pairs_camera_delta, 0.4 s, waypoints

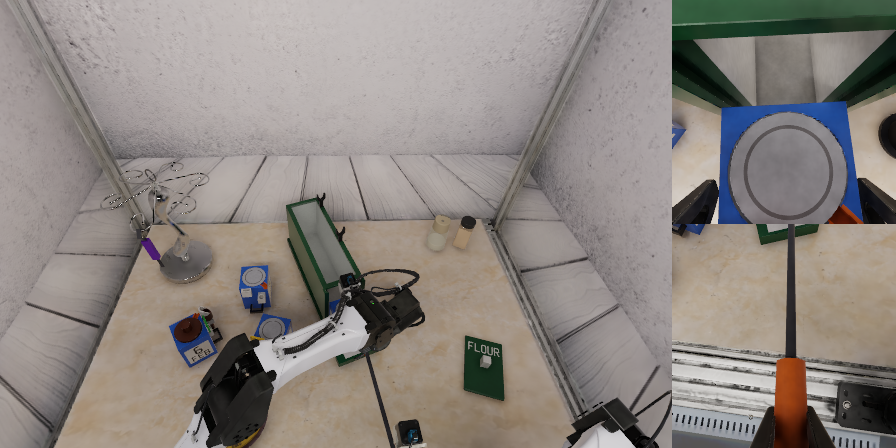R 107 412 572, -11 19 98, 99 -7 13, 20. L 36 230 841, -21 14 97, 94 -23 24, 94. Camera 863, 2 -69 -72

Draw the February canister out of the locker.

R: position x=+1 y=-1 z=+0 rotation rx=+0.2 ry=+0.3 rz=+0.2 grip=-20 | L: position x=+1 y=+0 z=-1 grip=-42
